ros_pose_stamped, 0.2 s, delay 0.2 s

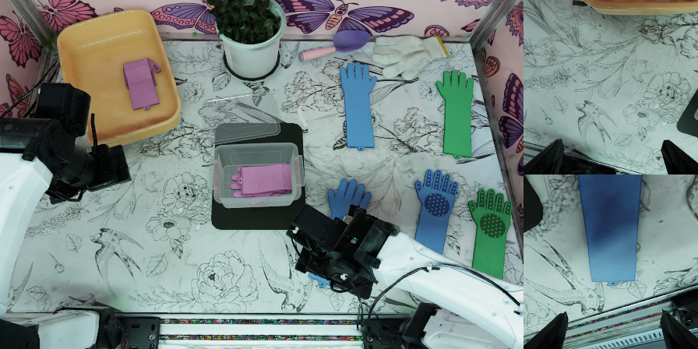R 118 -134 85, -1 0 -100, -39 -92 0, 86. L 269 305 174, 15 5 -99, 34 -94 0, 91. Camera 5 5 864, 38 0 -93, 0 -100 1
right_pose: {position: {x: 0.1178, y: -0.1336, z: 0.0852}, orientation: {x: -0.980, y: 0.199, z: 0.003, w: 0.001}}
right_gripper: {position: 0.0864}
left_pose: {position: {x: 0.2690, y: 0.3052, z: 0.1741}, orientation: {x: -0.982, y: -0.172, z: -0.081, w: 0.012}}
left_gripper: {position: 0.0912}

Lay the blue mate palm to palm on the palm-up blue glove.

right_pose: {position: {x: 0.1195, y: -0.1331, z: 0.0684}, orientation: {x: -0.980, y: 0.198, z: 0.000, w: 0.003}}
right_gripper: {position: 0.0860}
left_gripper: {position: 0.0914}
